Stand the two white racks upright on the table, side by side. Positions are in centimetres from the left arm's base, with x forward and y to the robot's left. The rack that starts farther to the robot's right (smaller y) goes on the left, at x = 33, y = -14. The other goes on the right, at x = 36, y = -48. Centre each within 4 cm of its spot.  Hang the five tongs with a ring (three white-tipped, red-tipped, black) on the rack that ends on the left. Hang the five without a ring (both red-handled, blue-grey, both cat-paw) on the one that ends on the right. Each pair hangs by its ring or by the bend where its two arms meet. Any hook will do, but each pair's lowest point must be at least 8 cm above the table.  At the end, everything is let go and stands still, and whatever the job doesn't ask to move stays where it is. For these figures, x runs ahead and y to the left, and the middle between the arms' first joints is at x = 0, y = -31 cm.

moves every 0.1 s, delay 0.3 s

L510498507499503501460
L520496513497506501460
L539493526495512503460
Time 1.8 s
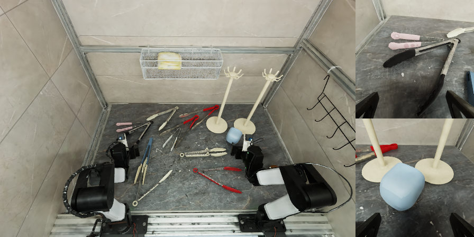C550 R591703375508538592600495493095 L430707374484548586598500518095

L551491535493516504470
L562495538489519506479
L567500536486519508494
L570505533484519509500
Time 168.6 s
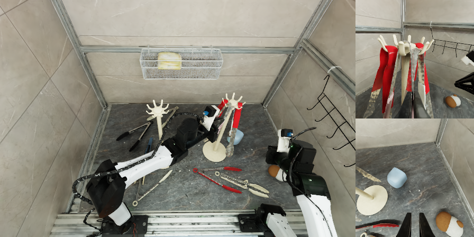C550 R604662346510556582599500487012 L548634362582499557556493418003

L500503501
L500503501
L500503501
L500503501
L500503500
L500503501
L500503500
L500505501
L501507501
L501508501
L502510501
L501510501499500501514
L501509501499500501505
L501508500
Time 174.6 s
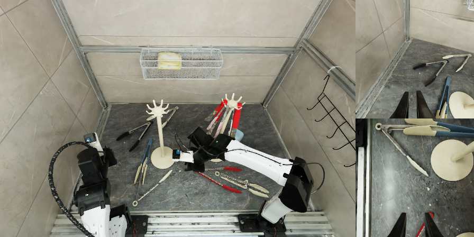C550 R507686331452587496496503600026 L420656339468545583592495538011

R442536468496466504500 L483497496496495501500
R453535468495469503500 L492493500
R471529473495476502500 L497491502
R482523479494481501500 L498491502
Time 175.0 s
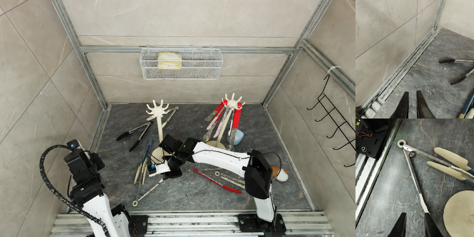C550 R481696323453586479459500591026 L405663332452557567581498559011

R497517483494488498500 L498491502
R504512487494493497500 L498491503
R510511488493496495500 L498493502
R511511488493497495500 L499497502
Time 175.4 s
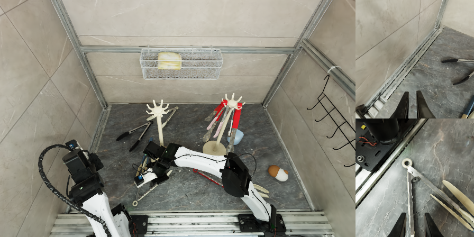C550 R467703318453583469440495580026 L404663332451557566580500560011

R510511489493497495500
R510512489493498495500
R509511491494498495500
R507510494496499495500
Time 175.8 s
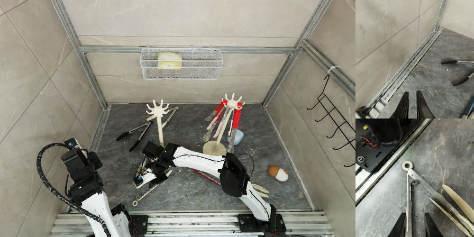C550 R466703317453582468437495578026 L404661332451556566580500559011

R506508496497499496500
R503503499
hold
R498497502
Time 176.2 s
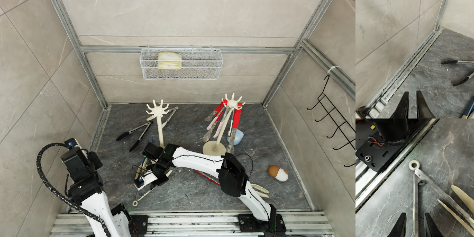C550 R468705315457582463436501576026 L404661332451557566580500559011

R497497502
R498498502
hold
hold
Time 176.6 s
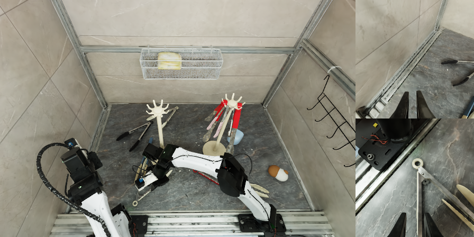C550 R469706315458583462435503576026 L404661332451557566580500559011

hold
R496508502
R493515502
R492519502501501500500
R491519502
R493512501
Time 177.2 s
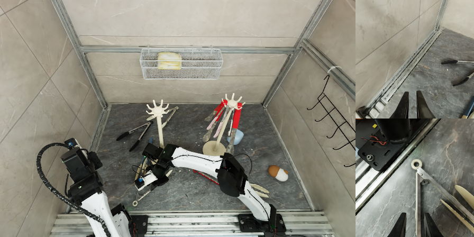C550 R468706315458582462435502576026 L404661332451557566580500559011

R495507500
R496504500
R498504499
R498504499
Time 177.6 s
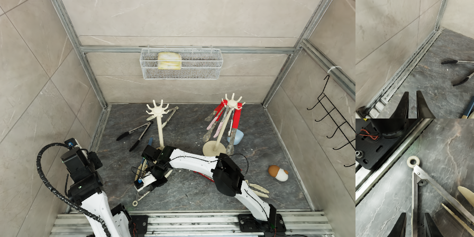C550 R467711316458582462435502576026 L404661332451557566580500559011

R499505499
R500510498
R500515498
R501519497
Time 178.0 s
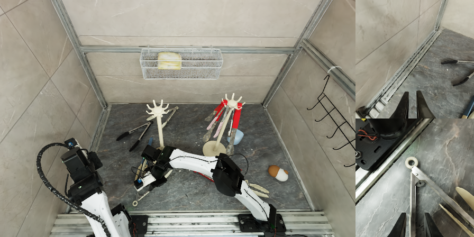C550 R466711316457582462435501576026 L404661332451557566580500559011

R503522497
R503522497
R503521497
R502516498
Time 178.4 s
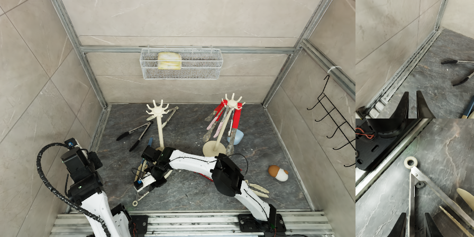C550 R465713316457582463435500576026 L404661332451557566580500559011

R501511498
R501508499
R502507498
R503507498500501498474
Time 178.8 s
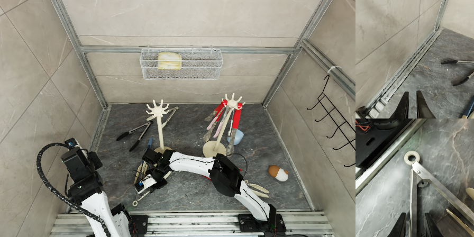C550 R466717315457582462435500576026 L404661332451557566580500559011

R503507498499501498474
R503506499500501498490
R504506499500501498492
R504506499500501498492
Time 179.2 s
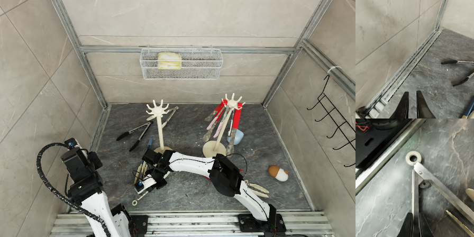C550 R465717315456582463435500576010 L404661332451556566580500559011

R504506499500500498492
R504494499
R504481499
R504462499
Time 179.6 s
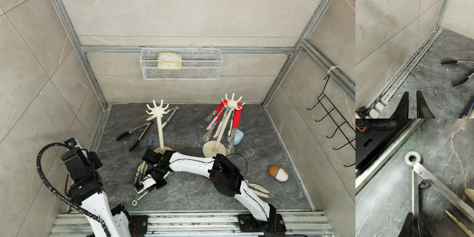C550 R465717315456582463436500577009 L404661332451556566580500559011

R504443499
R501437500
R499437502502500504492
R500450501502500504492
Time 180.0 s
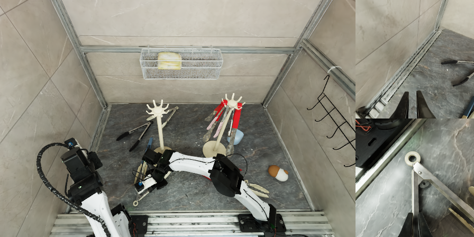C550 R467716314459583462436504577009 L404661332451556566580500559011

R500458501502500505492
R497461502502500506492
R494461504503500508492
R493460504503500509492
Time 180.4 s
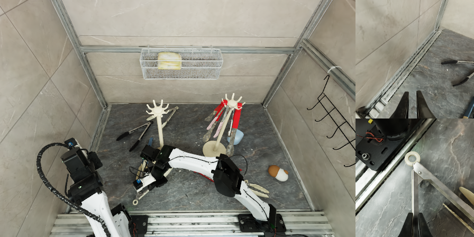C550 R468709314463584461436507577009 L404661332451556566580500559011

R492461504503500509492
R492463504503500509492
R493471504503500507492
R496486502501500504492
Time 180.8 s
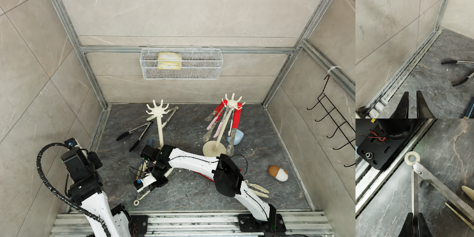C550 R469708314463584461436508577009 L404661332451556566580500559011

R500500501
R502508500
R502509500
R501509499
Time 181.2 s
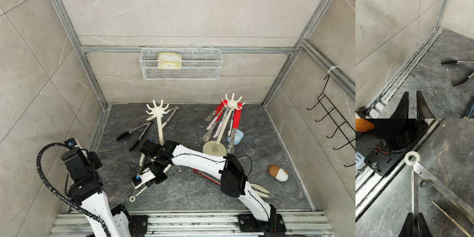C550 R467697315457582464436500577009 L404661332451556566580500559011

R501509498
R501508498
R501508499
R501508499
R501507499
R501507499
R500506499
R500503500
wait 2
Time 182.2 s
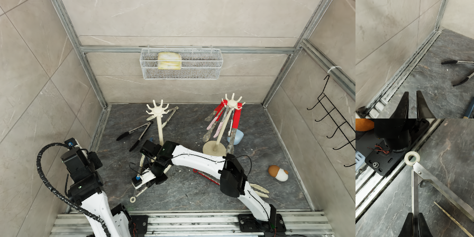C550 R467699314458583463436502577009 L404661332451556566580500559011

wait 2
R503488499498503502492
R508477498495505503492
R514456489490510506492
R516428484487514510492
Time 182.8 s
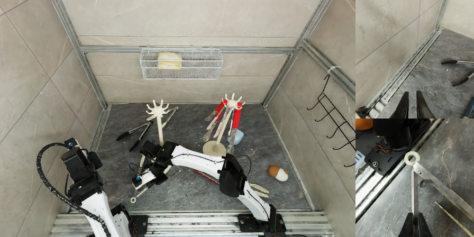C550 R467700314458583462436503577009 L404661332451556566580500559011

R517403477485518515492
R514391473483520519492
R520394482482523520492
R524401494481526519492
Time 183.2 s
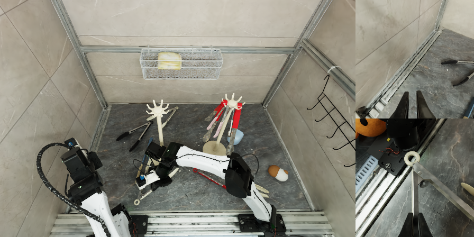C550 R473695310456579457444513582009 L404661332451556566580500559011

R527410515483530519492
R529414533485532520492
R531418545489533522492
R532419549491532523492
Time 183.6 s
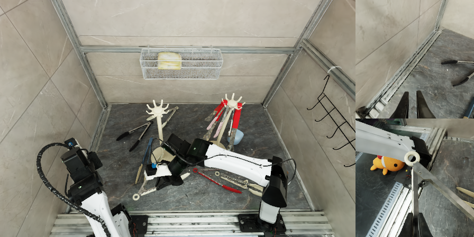C550 R482666304435563458461520590009 L404661332451556566580500559011

R534420549494531525492
R535420549496530526492
R536421550497530527492
R536420553498530529492
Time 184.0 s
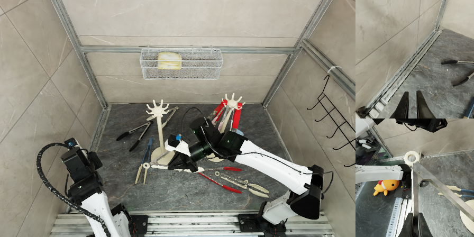C550 R493646318415547477490529595009 L404661332451556566580500559011

R529432563496532527492
R523444572493533526492
R510467569493529520492
R502487563493525515492
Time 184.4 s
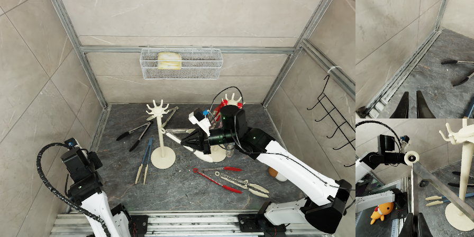C550 R505628334404527502513537592009 L404661332451556566580500559011

R495500543497518511492
R494503527501513508492
R498490514505510508492
R500478510508508508492
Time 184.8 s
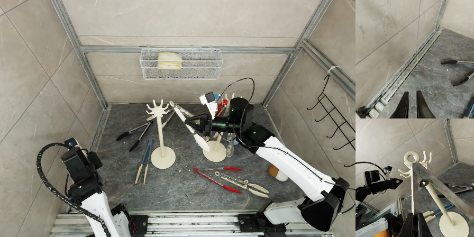C550 R507625352404516524528551581009 L404661332451556566580500559011

R501473507510506508492
R502474506509505507492
R502477505508505506492
R502479505508505505492
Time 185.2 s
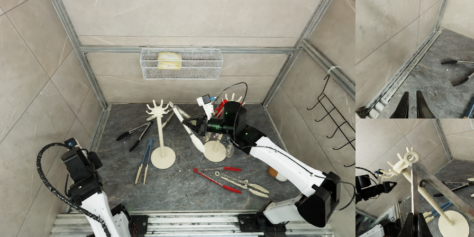C550 R506630356405516528532555577009 L404661332451556566580500559011

R502481504507505505492
R502483502506503504492
R502487500504502503492
R502491499503501502492
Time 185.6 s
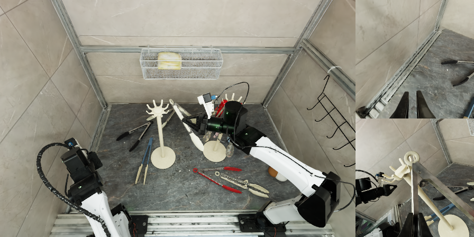C550 R505628357406513531533554578009 L404661332451556566580500559011

R502494498
R502496497
R501499497
R500502499
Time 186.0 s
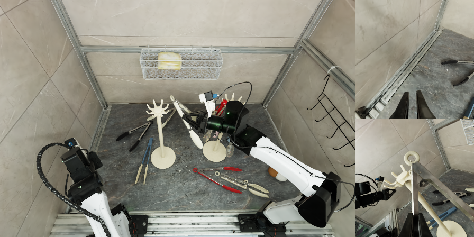C550 R506625358406509534533551579009 L404661332451556566580500559011

R499504500
R499504500
R499504500
R499503500
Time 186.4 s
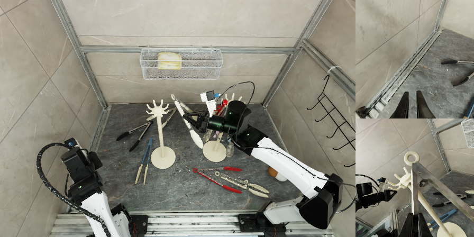C550 R506623357406507534533551580009 L404661332451556566580500559011

R499503500
R499503500
R499503500
R500503501
R496507500
R492512499
R490514498
R490512499
R494505503
R497501506
R499499506
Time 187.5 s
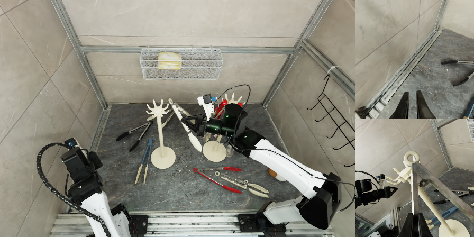C550 R504627355406510532532552579009 L404661332451556566580500559011

R499500506
R499501505
R499501505
R499501505
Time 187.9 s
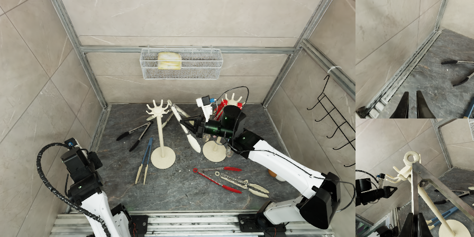C550 R503628355406509532532551580009 L404661332451556566580500559011

R499501504
R500500502
hold
hold
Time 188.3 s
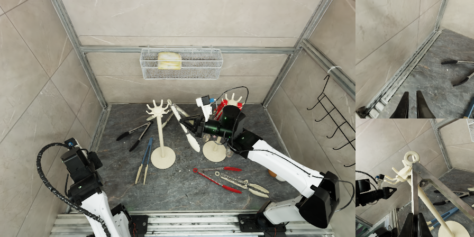C550 R503628356406508533532551580009 L404661332451556566580500559011

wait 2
R498504498499499499492
R496508497499499498492
R495512496498498498492
R494516496498498497492
R494514497498498498492
R495509497
R497504497
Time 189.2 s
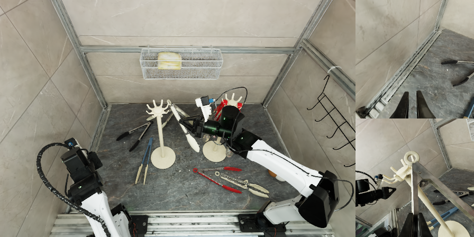C550 R502630356406509533533551579009 L404661332451556566580500559011

R497503498
R497503498
R497503498
R498503498
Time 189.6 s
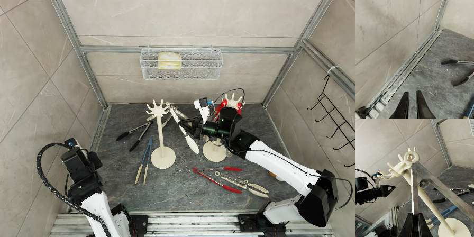C550 R502632356406511532533552579009 L404661332451556566580500559011

R499502498
R499501499
hold
hold
hold
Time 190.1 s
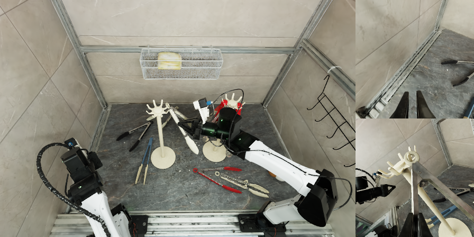C550 R501632355406511532533552579009 L404661332451556566580500559011

hold
R498501499500500503492
R496503499500501506492
R494505499500501508492
R493503500500501510492
R493499501501501513492
R493498502500502514492
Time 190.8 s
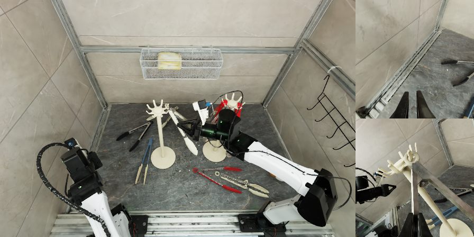C550 R500634355405509531531553579009 L404661332451556566580500559011

R492499502500501516492
R492499502499501518492
R492499502500501520492
R492499502499501521492
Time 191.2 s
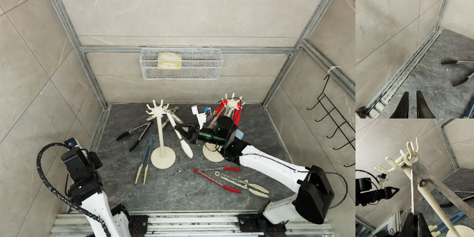C550 R497636354405499531525555579009 L404661332451556566580500559011

R491498502500501522492
R491498502500501522492
R494497502499501520492
R497496502499501517492
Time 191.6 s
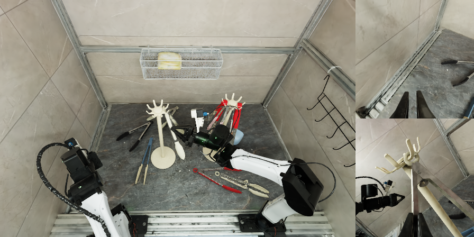C550 R494638354406485530516558580009 L404661332451556566580500559011

R500495501498501511492
R502495502499501507492
R504495502499501505492
R504495502499502504492
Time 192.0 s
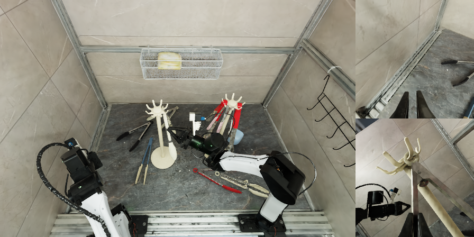C550 R490639354410467529504559580009 L404661332451556566580500559011

R504494502499502503492
R503495502499502503492
R503495502
R503495501
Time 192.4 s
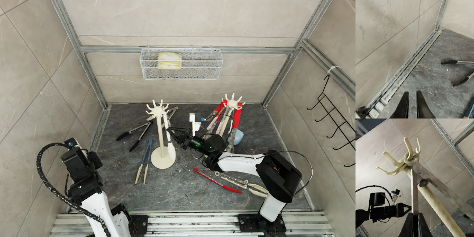C550 R490639354411464529502560580009 L404661332451556566580500559011

R502497502
hold
hold
hold
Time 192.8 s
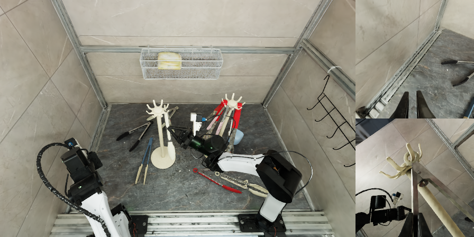C550 R491638354413462531502560580009 L404661332451556566580500559011

hold
R499502500500499499514
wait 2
R499502500500499498493
R499503500
